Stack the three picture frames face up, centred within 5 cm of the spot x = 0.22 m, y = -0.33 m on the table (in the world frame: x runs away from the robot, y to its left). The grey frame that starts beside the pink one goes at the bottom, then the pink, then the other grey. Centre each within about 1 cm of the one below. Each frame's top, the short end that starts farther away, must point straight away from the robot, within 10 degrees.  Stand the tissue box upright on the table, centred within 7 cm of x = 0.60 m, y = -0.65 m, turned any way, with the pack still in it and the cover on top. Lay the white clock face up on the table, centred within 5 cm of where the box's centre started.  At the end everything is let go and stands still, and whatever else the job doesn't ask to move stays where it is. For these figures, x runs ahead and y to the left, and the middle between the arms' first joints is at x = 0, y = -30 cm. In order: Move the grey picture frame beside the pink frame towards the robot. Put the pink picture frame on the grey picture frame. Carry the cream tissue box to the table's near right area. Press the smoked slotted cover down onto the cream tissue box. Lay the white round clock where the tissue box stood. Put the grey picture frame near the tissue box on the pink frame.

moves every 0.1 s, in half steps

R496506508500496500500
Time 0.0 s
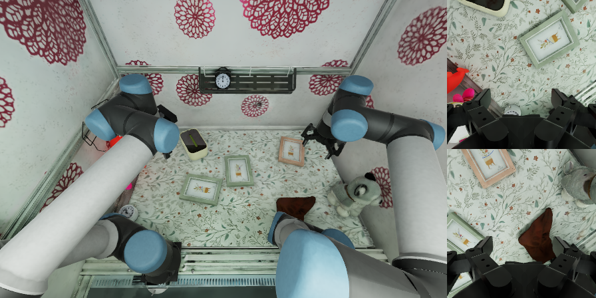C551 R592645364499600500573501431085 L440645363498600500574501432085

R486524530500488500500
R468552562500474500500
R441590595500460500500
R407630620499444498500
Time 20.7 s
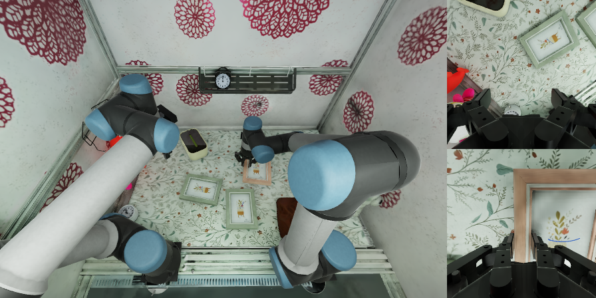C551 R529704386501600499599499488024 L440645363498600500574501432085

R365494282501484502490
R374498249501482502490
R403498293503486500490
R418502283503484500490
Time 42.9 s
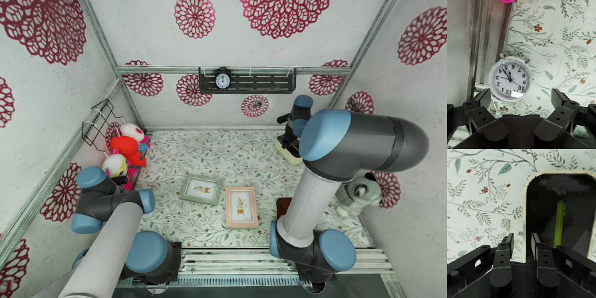C551 R589696416500600499588500547034 L396703326500600500598500520085

R502396418502500499540
R503390409502500499540
R504388404502500499528
R503414425502500499519
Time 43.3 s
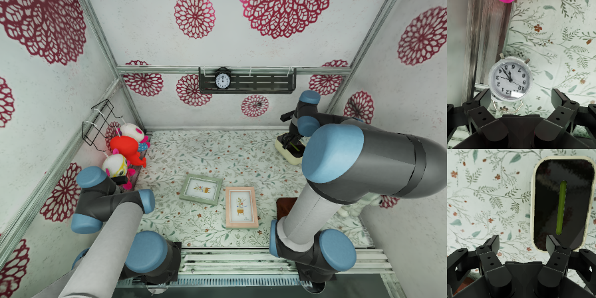C551 R588685407500600500588500547067 L396703326500600500598500520085

R504440448500500500518
R503464469
R503480485
R504488492
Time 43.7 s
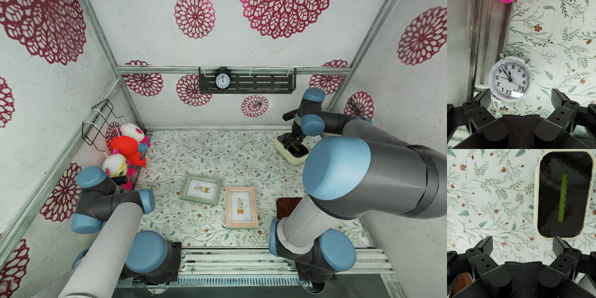C551 R589678401500600499588500547085 L396703326500600500598500520085

R502492496
R503494497
hold
hold
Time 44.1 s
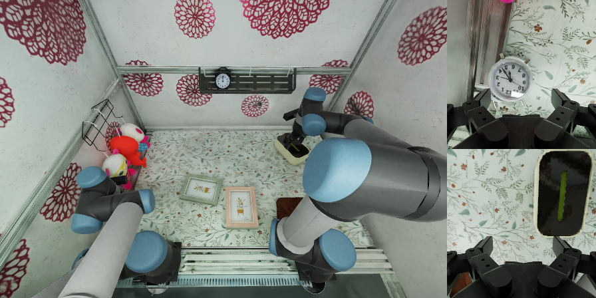C551 R589677401500600500588500547085 L396703326500600500598500520085

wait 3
L491506502
L480512504
L471518506
L465522508
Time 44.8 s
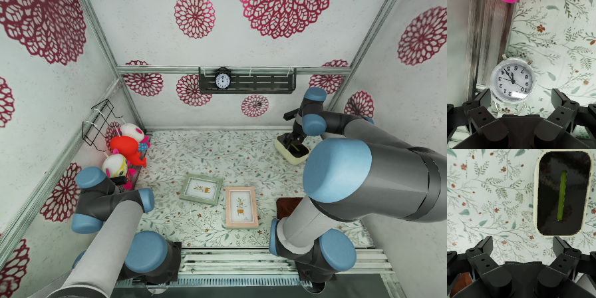C551 R589677401500600500588500547085 L395704326500600500598500520085

L472516507
L479510506
L488516505
L493526504
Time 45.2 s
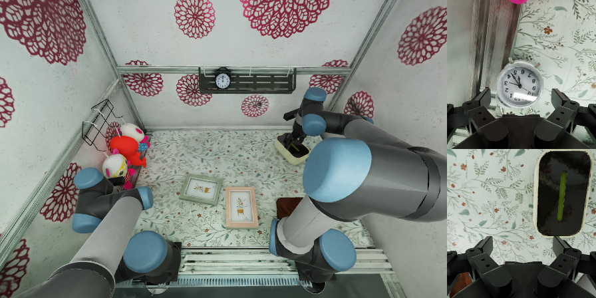C551 R589677401500600500588500547085 L392706327500600500598500520085

L495536504
L498532501
L500536500
L499540498
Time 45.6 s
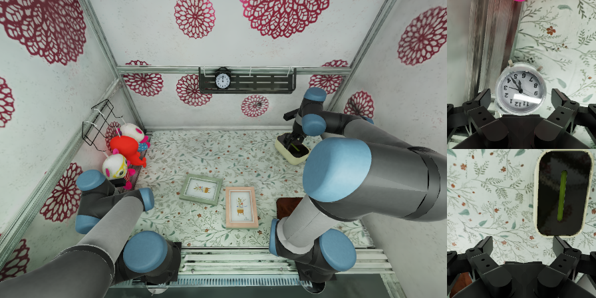C551 R589678401500600500588500547085 L392710327500600500598500520085

L499538498
L499532498
L499526498
L499520498
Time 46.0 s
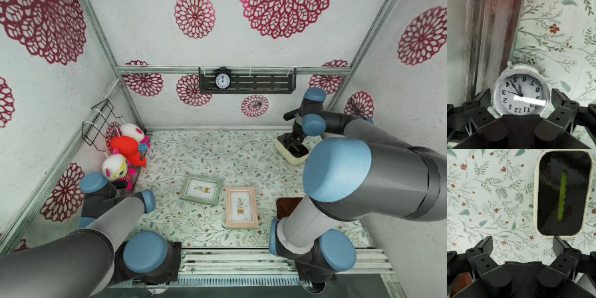C551 R589678401500600500588500547085 L392714327500600500598500520085

L502516499
L502512499
L502508499
L500506500
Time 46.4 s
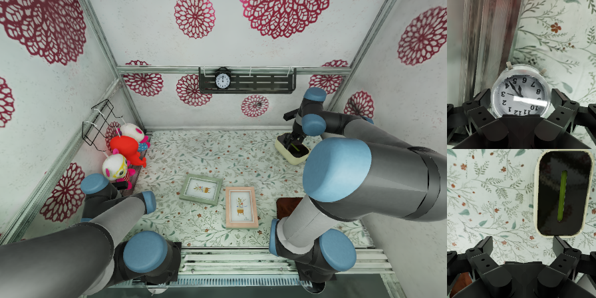C551 R589678401500600500588500547085 L392715327500600500598500520085

hold
L500502500500500500460
L500502500500500500460
L500500500500500500460
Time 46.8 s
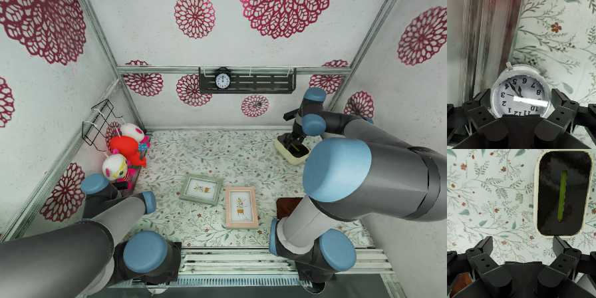C551 R589678401500600500588500547085 L392716327500600500598500520080

hold
L500496497499500498460
L500496497499500498460
L500496497500500500460
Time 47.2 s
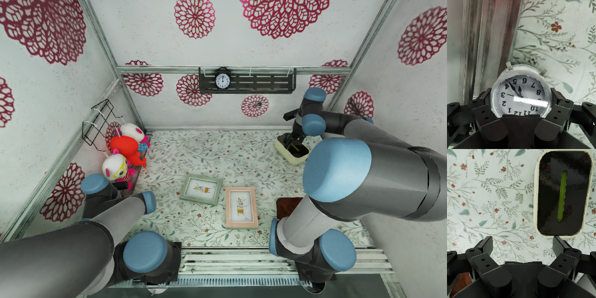C551 R589678401500600500588500547085 L392716327500600500598500520075

hold
hold
hold
hold
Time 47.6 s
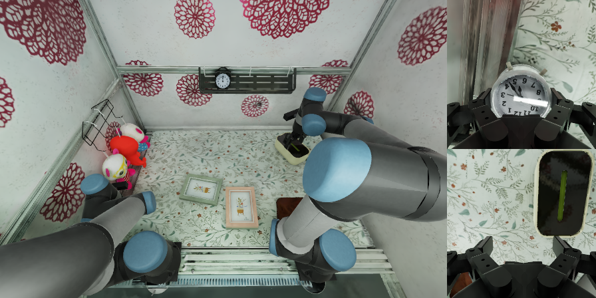C551 R589678401500600500588500547085 L392715327500600500598500520075

L500490500
L500482500
L530464502
L559446503
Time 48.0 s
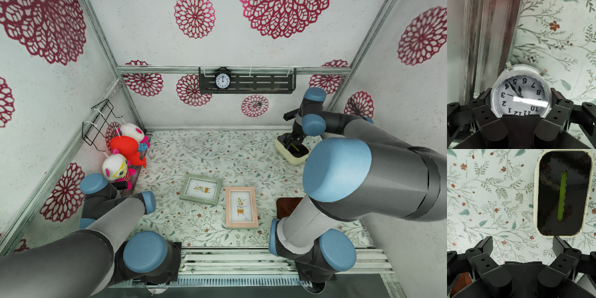C551 R589678401500600500588500547085 L393713327500600500598500520075

L588432503
L606424503
L585440503
L560458500
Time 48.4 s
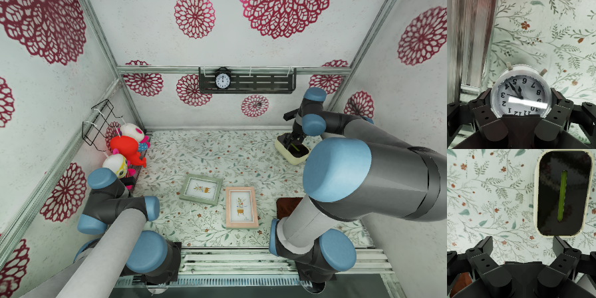C551 R589678401500600500588500547085 L403706327500600500598500520075

L534476501
L517488502
L507492502
L503496503
